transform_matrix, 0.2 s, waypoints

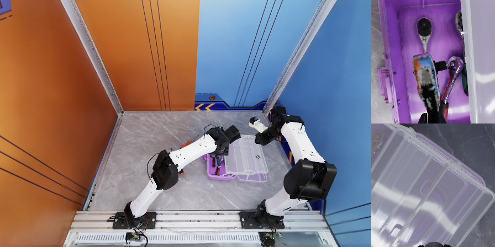R 347 -339 182, 26 12 -96, 50 -87 3, 16. L 307 -115 144, 35 -13 -93, -19 -98 7, 8. Camera -126 57 880, 65 0 -76, 0 -100 0
right matrix: 0.827 0.497 0.262 0.347 0.483 -0.867 0.121 -0.339 0.287 0.026 -0.958 0.182; gripper: 0.016
left matrix: 0.918 -0.192 0.347 0.307 -0.155 -0.979 -0.131 -0.115 0.365 0.067 -0.929 0.144; gripper: 0.008

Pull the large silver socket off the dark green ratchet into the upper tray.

right matrix: 0.840 0.505 0.199 0.341 0.490 -0.863 0.120 -0.339 0.232 -0.003 -0.973 0.176; gripper: 0.000
left matrix: 0.922 -0.113 0.372 0.309 -0.107 -0.994 -0.036 -0.103 0.373 -0.006 -0.928 0.139; gripper: 0.000
